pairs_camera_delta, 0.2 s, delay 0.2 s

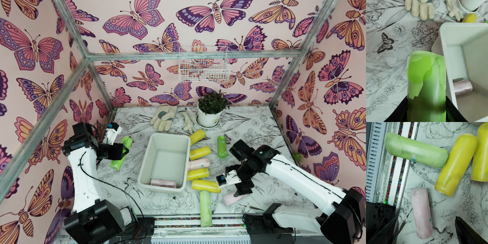R 215 282 739, -30 71 63, -28 -70 66, 73. L -270 129 753, 36 16 92, 93 5 -38, 42. Camera 883, -1 -63 -77

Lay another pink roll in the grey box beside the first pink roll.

R: position x=+42 y=+22 z=+6 rotation rx=+2.7 ry=-6.5 rz=-4.7 grip=+1 | L: position x=+0 y=+0 z=+0 rotation rx=+0.1 ry=+0.0 rz=+0.0 grip=-21
